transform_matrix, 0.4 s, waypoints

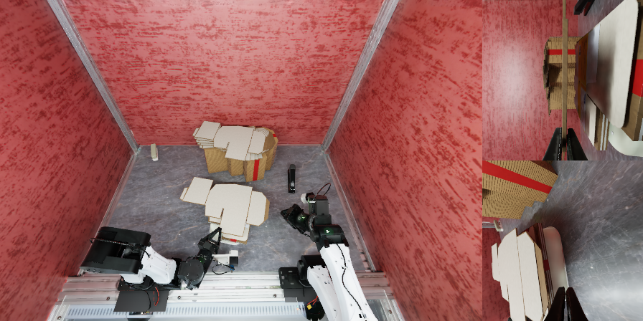R 201 -227 143, 59 44 -68, -31 -65 -69, 0. L 136 30 132, 91 -41 -5, -4 3 -100, 3. Camera -156 -41 891, 65 -2 -76, -2 -100 1
right matrix: 0.744 -0.312 0.591 0.201 -0.621 -0.650 0.439 -0.227 0.247 -0.693 -0.677 0.143; gripper: 0.000
left matrix: -0.413 -0.038 0.910 0.136 -0.911 0.029 -0.412 0.030 -0.010 -0.999 -0.046 0.132; gripper: 0.003

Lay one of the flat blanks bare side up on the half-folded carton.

right matrix: 0.743 -0.311 0.592 0.201 -0.621 -0.649 0.439 -0.227 0.248 -0.694 -0.676 0.144
left matrix: -0.407 -0.036 0.913 0.136 -0.913 0.030 -0.406 0.037 -0.013 -0.999 -0.045 0.131; gripper: 0.000
